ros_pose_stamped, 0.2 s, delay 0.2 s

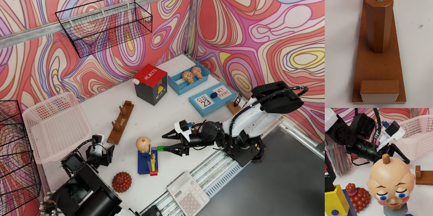R 176 48 165, 52 85 -5, 83 -52 -19, 55. L 368 257 51, 57 -68 -46, -76 -65 1, 58. Camera -49 218 805, 48 -33 -81, -59 -81 -1
right_pose: {position: {x: 0.1758, y: 0.0482, z: 0.1652}, orientation: {x: -0.664, y: -0.291, z: -0.566, w: 0.393}}
right_gripper: {position: 0.0551}
left_pose: {position: {x: 0.3684, y: 0.2567, z: 0.0506}, orientation: {x: 0.778, y: -0.354, z: 0.469, w: 0.221}}
left_gripper: {position: 0.0581}

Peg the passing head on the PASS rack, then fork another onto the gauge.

right_pose: {position: {x: 0.1880, y: 0.0498, z: 0.1089}, orientation: {x: -0.646, y: -0.364, z: -0.584, w: 0.329}}
right_gripper: {position: 0.0562}
left_pose: {position: {x: 0.3683, y: 0.2566, z: 0.0505}, orientation: {x: 0.778, y: -0.354, z: 0.469, w: 0.221}}
left_gripper: {position: 0.0591}
